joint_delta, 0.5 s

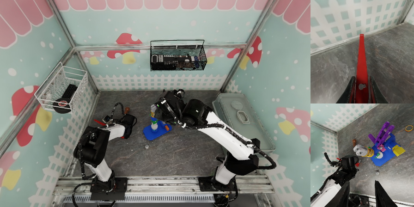R joints 59 98 120 -74 18 71, 254 19 347, 58 35 -74, -14 -85 -51, 41. L joints -18 98 45 -17 -62 -67, 333 358 72, 41 80 -44, 89 -46 -1, 21. Camera -115 47 883, 63 -1 -78, -1 -100 0

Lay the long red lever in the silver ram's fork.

R511497512525499475499 L388362403671390707486
